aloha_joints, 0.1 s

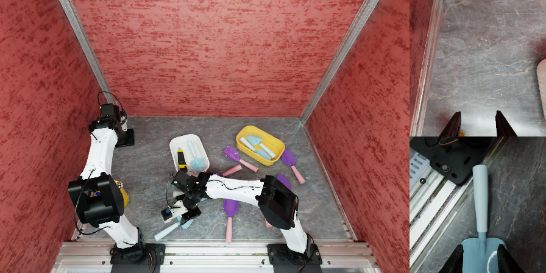R joints 65 121 92 -44 -30 -54, 117 147 62, -34 42 -84, 82 58 -4, 34. L joints 14 97 92 -57 2 2, 402 393 196, 44 8 -89, 18 -98 0, 36. Camera -125 62 887, 63 -1 -78, 0 -100 2
[0.240, 1.695, 1.597, -1.001, 0.027, 0.043, 0.40, 1.137, 2.106, 1.598, -0.772, -0.519, -0.949, 0.38]

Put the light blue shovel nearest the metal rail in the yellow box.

[0.240, 1.695, 1.597, -1.001, 0.027, 0.043, 0.41, 1.142, 2.094, 1.608, -0.767, -0.523, -0.952, 0.39]
